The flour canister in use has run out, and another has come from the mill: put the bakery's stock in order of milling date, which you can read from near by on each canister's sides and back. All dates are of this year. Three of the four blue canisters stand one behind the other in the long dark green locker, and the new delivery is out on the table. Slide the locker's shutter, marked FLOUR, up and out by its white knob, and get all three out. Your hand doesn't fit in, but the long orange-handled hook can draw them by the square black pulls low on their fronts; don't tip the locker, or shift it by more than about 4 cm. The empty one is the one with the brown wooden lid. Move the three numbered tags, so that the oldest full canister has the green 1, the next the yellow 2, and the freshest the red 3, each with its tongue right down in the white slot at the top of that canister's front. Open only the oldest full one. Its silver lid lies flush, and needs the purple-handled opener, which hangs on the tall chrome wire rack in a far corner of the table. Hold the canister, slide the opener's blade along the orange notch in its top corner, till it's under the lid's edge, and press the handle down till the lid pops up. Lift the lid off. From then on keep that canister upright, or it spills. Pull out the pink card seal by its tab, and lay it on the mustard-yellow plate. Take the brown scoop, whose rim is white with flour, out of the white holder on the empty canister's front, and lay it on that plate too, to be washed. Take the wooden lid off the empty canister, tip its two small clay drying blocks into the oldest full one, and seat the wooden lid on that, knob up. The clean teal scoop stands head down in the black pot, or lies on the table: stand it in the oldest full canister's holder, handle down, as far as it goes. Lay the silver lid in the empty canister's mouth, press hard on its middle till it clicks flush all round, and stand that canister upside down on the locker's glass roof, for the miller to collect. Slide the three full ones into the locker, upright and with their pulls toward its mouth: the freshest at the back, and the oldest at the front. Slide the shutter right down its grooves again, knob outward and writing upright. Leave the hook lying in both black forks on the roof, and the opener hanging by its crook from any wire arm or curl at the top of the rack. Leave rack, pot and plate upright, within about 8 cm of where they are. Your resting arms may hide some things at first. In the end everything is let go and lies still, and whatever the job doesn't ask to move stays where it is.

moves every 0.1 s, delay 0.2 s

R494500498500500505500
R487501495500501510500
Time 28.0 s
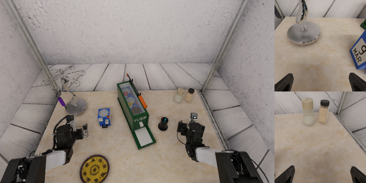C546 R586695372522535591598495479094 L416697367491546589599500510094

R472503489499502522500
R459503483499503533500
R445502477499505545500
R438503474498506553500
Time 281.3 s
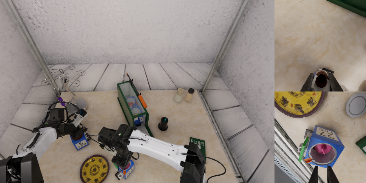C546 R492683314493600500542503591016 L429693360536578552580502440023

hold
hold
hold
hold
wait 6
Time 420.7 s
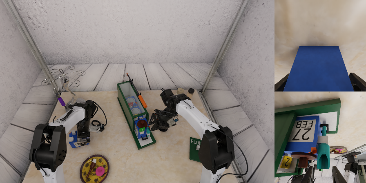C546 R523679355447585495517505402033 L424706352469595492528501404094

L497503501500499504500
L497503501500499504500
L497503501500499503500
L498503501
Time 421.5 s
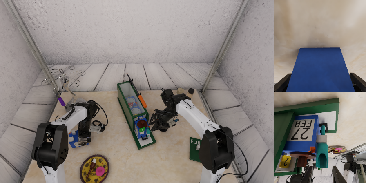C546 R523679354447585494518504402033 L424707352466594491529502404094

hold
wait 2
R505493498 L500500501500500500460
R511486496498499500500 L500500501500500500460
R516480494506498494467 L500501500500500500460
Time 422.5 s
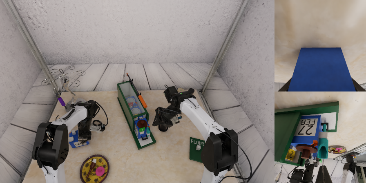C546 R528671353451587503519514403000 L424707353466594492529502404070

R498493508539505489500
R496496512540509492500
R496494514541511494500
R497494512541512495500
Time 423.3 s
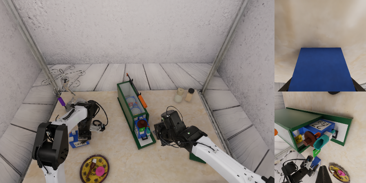C546 R525673342465572560524569432000 L424707353466594492529502404070

R491513513535515511500 L499475494498500500490
R490516513530513515500 L498463490496500501490
R489518512527512516500 L497454486494500501490
R485511521524509516500 L498458492498500501490
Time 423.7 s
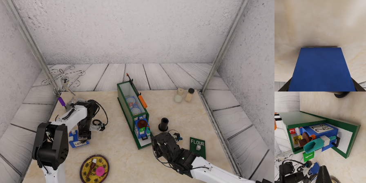C546 R522687340468553579519585451000 L424704353466594491529501404070

R480500530523506517500 L499464498502500500490
R486504528512504509500 L499474498
R495517518502501500500 L499479498
R501510510 L499481496
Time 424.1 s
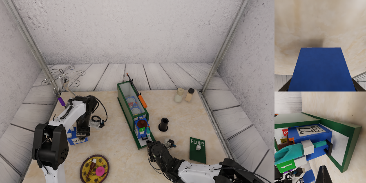C546 R517701344468543584513590459000 L424697354466593490529500404070

R500503507 L499482496
R499498503 L499483497
R500497503 L499483497
R500497503 L499484498
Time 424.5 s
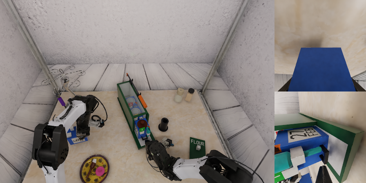C546 R517704345468545583515589457000 L424696353466593489529500404070

R500497503503501500500 L500487498
R501497503503501500500 L500493499
R501497503
R501497502 L500502500
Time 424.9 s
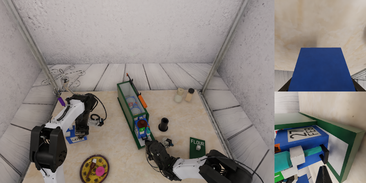C546 R517704345468545584515589458000 L424691353466594492529502404070

R502499502 L500503501
R502500501 L500503501
R502501500 L500503501
L500502501
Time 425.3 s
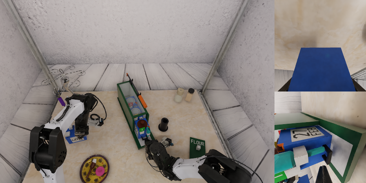C546 R517703346468543585514590460000 L424691353466594492529502404070

L500502501
L499502501
L499502501
L500502501
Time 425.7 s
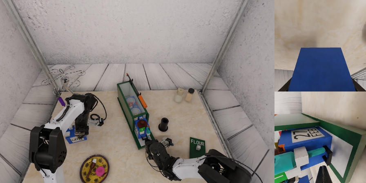C546 R517703346469543585514590460000 L424691353466594492529502404070

L500502501
L499502501
L499502501
L500502501
L500502501
L499502501
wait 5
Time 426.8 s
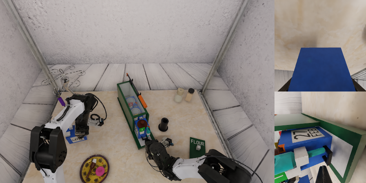C546 R517703346469543585515590460000 L424692353466594492529502404070

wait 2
R498501504 L506494501501500495490
R496502508 L512488503502500490490
R492503517 L529472506504500476490
R487500525501499502500 L543458507505501464490
R483495530502498503500 L557441509507500452490
R483493530502497503500 L566429509509500444490
R483495530501497502500 L574424513512500440490
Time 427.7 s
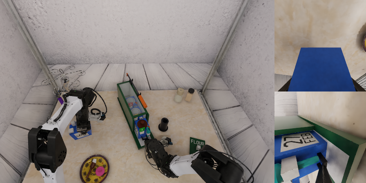C546 R516707351472545585516589458000 L432682359489599500530504405070

R484495529501497502500 L580423518514500438490
R484495527501497501500 L586426525516501438490
R485494530501498501500 L589425533519500438490
R485493532 L592422540523500438490
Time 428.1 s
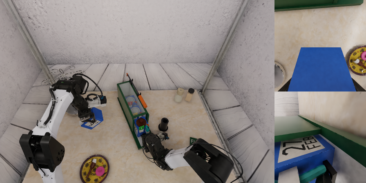C546 R513707358471546584516589457000 L450664366538591515534501406070

R485493533501498502500 L594416542526501438490
R486493532501498502500 L590416535527503443490
R486493531502498502500 L581414530527504448490
R487493528502498502500 L564432522523503461490
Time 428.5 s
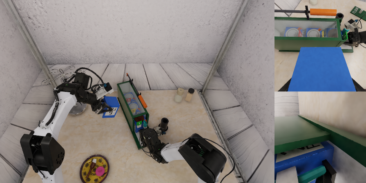C546 R509708366471546584516589457000 L472656379571562532542498409070

R488492525502498502500 L551450514519503472490
R490492522 L542462508516504481490
R491492520502499502500 L536470505514505487490
R492492517502499502500 L526482504511504492490
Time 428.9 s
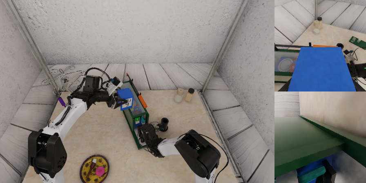C546 R507708372471546584517589457000 L488651386582541539544497410070

R493491514503499502500 L519497503507504496490
R494491512503499502500 L512497502506503497490
R495491511503499503500 L508491501507503497490
R495491511503499503500 L507485499508504496490
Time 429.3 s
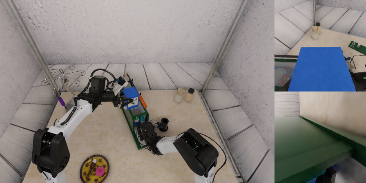C546 R506708374471547583517588457000 L493653387583540539544497410070

R495491511503500503500 L507483498508505495490
R495491511503500503500 L507483498508505495490
R495491511503500503500 L508483497508505495490
R495491511503500503500 L507483498508505495490
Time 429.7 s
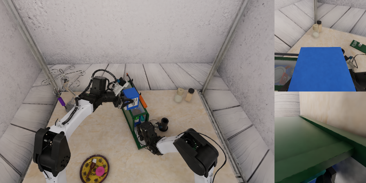C546 R506708374471547583517588457000 L493653388582540540545497411070

R495491511503500503500 L507484498507505495490
R495491511503499503500 L505487498506504496490
R495491511503500503500 L503490499504502497490
R495491511503500503500 L501494499503501499490
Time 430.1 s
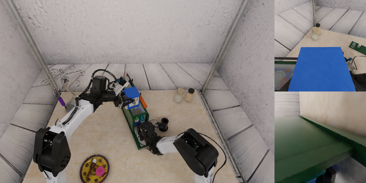C546 R506708374471547583517588457000 L495651387585536539541500409070

R495491511503500503500 L500496499
R495490511503500503500 L499498499
R495491511503500503500 L499498500
R495491511503500503500 L499498500
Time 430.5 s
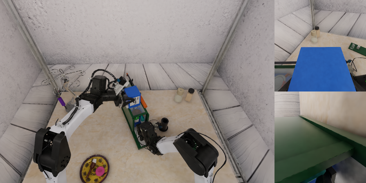C546 R506708374471547583517588457000 L495650387586534538540502408070

R495491511503500503500 L499498500
R495491511503500503500 L499498500
R495491511503500503500 L499498500
R495491511503500503500 L499498500
R495491511503500503500 L499498500
R495491511503500503500 L499498500
R495491511503500503500 L499498500
R495491511503500503500 L499498500
R495491511503500503500 L499498500
R495491511503500503500 L499497500
R495491511503500503500 L499497500
R495491511503500503500 L499497500
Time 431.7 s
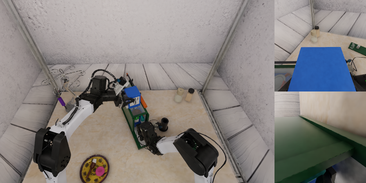C546 R506708374471547583517588457000 L495650387586534538540501408070

R495491511503500503500 L499497500
R495491511503500503500 L499497500
R494490513503499503500 L500500501
R493490515503499502500 L501504501
R492490518502499502500 L502509503501499499490
R492489520502499502500 L504514503502500499490
R492489518503499503500 L504517503
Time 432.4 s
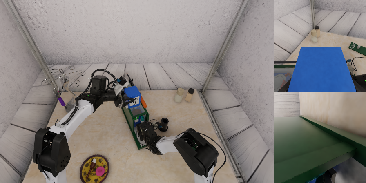C546 R506708375471547583517588456000 L495650387586534539541502409070

R493488517503499503500 L505518502
R493487515504499503500 L504517503
R494487514504500503500 L504519503
R494487513504500503500 L503518503
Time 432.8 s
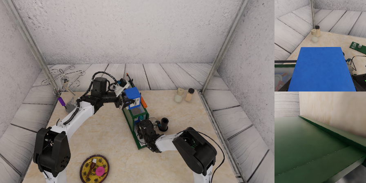C546 R505708376471548583517588456000 L496653387586533539540503409070

R494487513504500503500 L503518503
R494487513504500503500 L503517502498500500490
R494487513504500503500 L503516502
R494487513504500504500 L503516502
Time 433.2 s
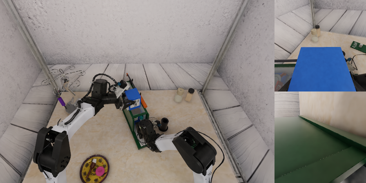C546 R505708377471548583518588455000 L496655387586533539540504409070

R495487512504500504500 L502516502497500500490
R495487513505500504500 L502516502497500500490
R494487512504500504500 L502516502497500500490
R494487512504500504500 L502516502497500500490
R494487513504500504500 L502516502497500500490
R495487513505500504500 L502515502497500501490
R495487513504500504500 L502512502
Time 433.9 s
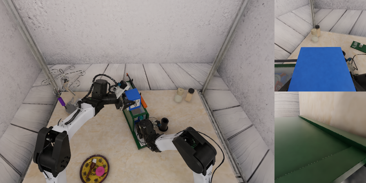C546 R505708377471548583518588455000 L496656387586533539540504409070

R494487512504500504500 L502510502
R494487512504500504500 L501509502
R494487513505500504500 L500506501
R495487513504500504500 L500502501
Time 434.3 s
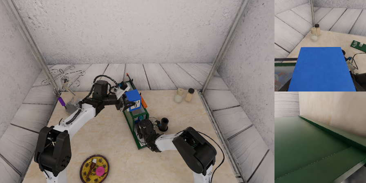C546 R505708377471548583518588455000 L496658388586534539540503408070

R494487512504500504500
R494487512504500504500
R496487508505500504500 L500501500
R498487503505500504500 L500501500
R502487494505500504500 L500502500500500500525
R506487485506500505500 L500502500500500500525
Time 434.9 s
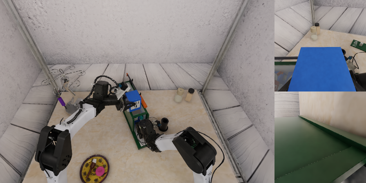C546 R505708377471548583517588456000 L496659388586534539540502409070

R511485470505501504500 L500502500500500500522
R516483461504502503500 L499505498
R525482446498504501500 L499507498497500501500
R531475440496506502500 L499507498496500501500
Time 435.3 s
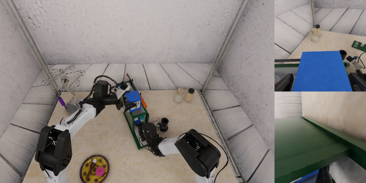C546 R510708369471546584517589457000 L497658388586532540540505409094

R554477435478512498540 L495506496496500501500
R574488431460516493540 L491504494496500501500
R584492431449518492536 L481500489497501501500
R589496427442518492511 L472494483498502501500
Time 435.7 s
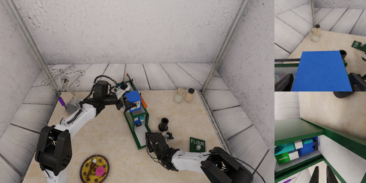C546 R523697351476554581513584448038 L497659388586533539540504409094

R587494433443517496506 L461485480
R584486440447516501500 L455476479
R582491449452514503500 L445473472503503499500
R573502455457509504500 L437476465502505499500
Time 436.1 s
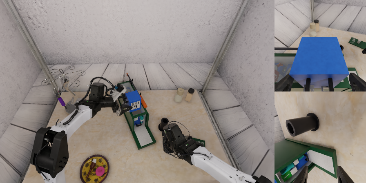C546 R550690343495583555501556417049 L487659384585535538541500409094

R569514460458506503500 L434482458500507499500
R569515466460506503500 L437486454498509499500
R560513476469506502500 L452488467499505500500
R552513484476506501500 L465489481501501500500
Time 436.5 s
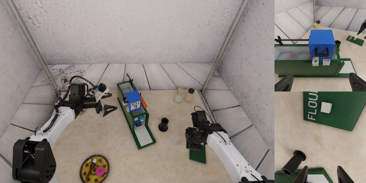C546 R578691338503598519482520404049 L466652376585534539541501409094

R531515493487503500500 L482487490
R517516503496502499500 L492485492504501499500
R507512505 L497484492504502499500
R504511505502502498500 L498484493504502499500
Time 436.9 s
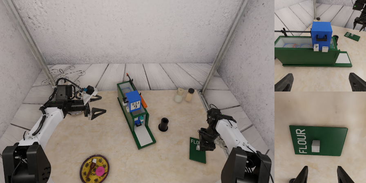C546 R592697338503600502475503403049 L458653373585536539542499409094

R502508501 L498485493504502499500
R501505499 L498485494504501499500
R501502498 L498486495503501499500
R500501497 L498489497
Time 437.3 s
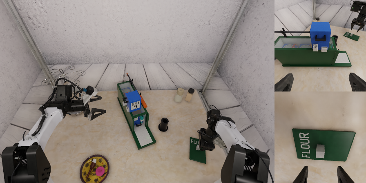C546 R593699340505600506475507403049 L458652372585535538541500409094

R500501496 L499495499
R499500496
R499500496 L500504500
R499500496 L500503501
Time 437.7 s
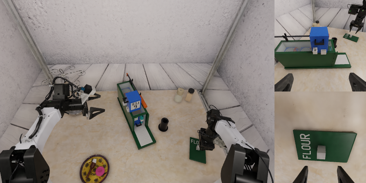C546 R593700340505600505474506404049 L458649371586534539540503408094

R499499497 L500503501
R499500497 L500503501
L500503501
L500503501
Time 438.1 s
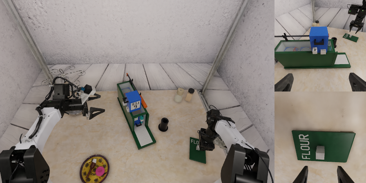C546 R593700339505600504473505404049 L458649371586534538540502408094

L500503501
L500503501
L500503501
L500503501
L500503501
L500502501
L500502501
L500502501
L500502501
L500502501
L500502501
L500502501
L500502501
R500503502 L500502500
R501507504 L500502500
R501514507501501501500
R502520511503501500500
